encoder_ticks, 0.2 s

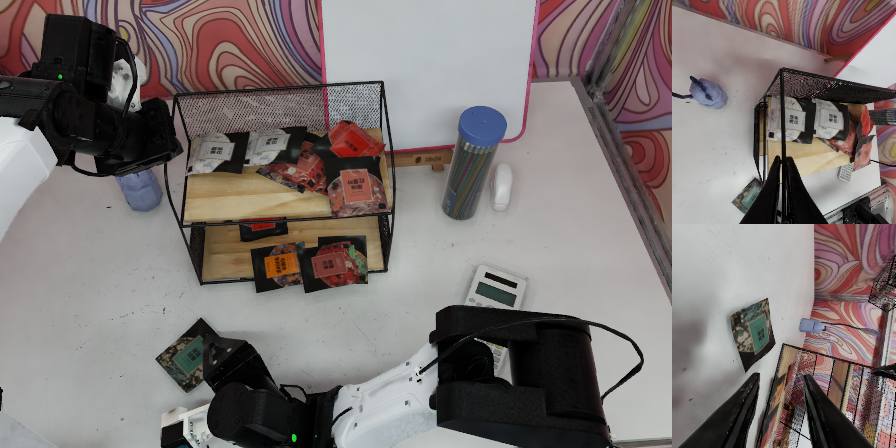R joints 81 114 52 31 41 -69, 181 139 63, 75 54 -38, 30 23 92, 44. L joints -13 91 91 -54 12 -21, 394 182 241, 51 -32 -80, 0 -93 37, 4. Camera -120 -1 790, 57 -3 -82, -6 -100 -1
2973,3348,2636,2404,2512,1258,44,1903,3083,3082,1432,2182,1805,4

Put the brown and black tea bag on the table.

2924,3361,2666,2300,2673,1387,46,1904,3089,3086,1420,2182,1810,0
